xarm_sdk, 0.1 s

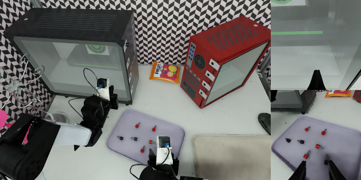R 218 -21 90, 83 22 -51, 16 -98 -15, 39. L 470 169 151, 98 -16 -12, -16 -99 0, 0. Camera 2 -2 725, 62 9 -78, 5 -100 -8
right.set_servo_cartesian([218.1, -20.5, 90.0, -163.8, -57.7, -4.2])
right.set_gripper_position(356)
left.set_servo_cartesian([469.6, 169.4, 151.4, 179.7, -82.9, -9.0])
left.set_gripper_position(0)

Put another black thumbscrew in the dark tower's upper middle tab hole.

right.set_servo_cartesian([214.5, -34.2, 70.2, -172.8, -56.6, -2.6])
right.set_gripper_position(350)
